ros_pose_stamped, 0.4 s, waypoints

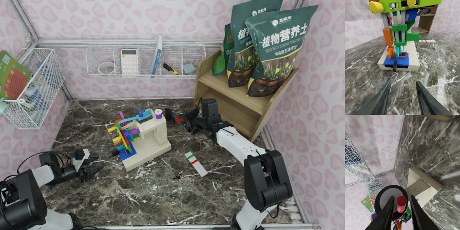R 435 -95 184, 59 63 -51, -46 -25 -85, 32. L 272 270 94, 52 -80 -31, -84 -54 0, 49. Camera -122 -55 879, 64 0 -77, -1 -100 -1
right_pose: {position: {x: 0.4350, y: -0.0948, z: 0.1837}, orientation: {x: -0.778, y: 0.386, z: -0.142, w: 0.476}}
right_gripper: {position: 0.0324}
left_pose: {position: {x: 0.2724, y: 0.2698, z: 0.0935}, orientation: {x: 0.710, y: -0.386, z: 0.517, w: 0.281}}
left_gripper: {position: 0.0491}

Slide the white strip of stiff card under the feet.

right_pose: {position: {x: 0.4066, y: -0.1233, z: 0.1941}, orientation: {x: -0.800, y: 0.348, z: -0.173, w: 0.458}}
left_pose: {position: {x: 0.2723, y: 0.2697, z: 0.0935}, orientation: {x: 0.710, y: -0.385, z: 0.518, w: 0.282}}
left_gripper: {position: 0.0497}
